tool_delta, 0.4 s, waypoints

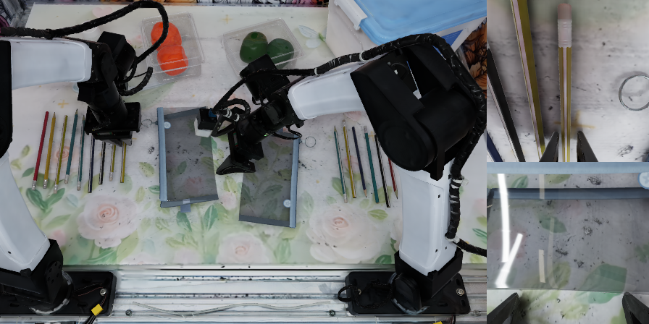R -38 690 406, -69 72 -10, -14 0 99, 90. L -242 691 432, 0 100 0, 100 0 7, 16. Camera 704, 2 88 48, 100 -2 0

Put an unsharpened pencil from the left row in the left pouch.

R500500500500500500499 L500500497500500501484
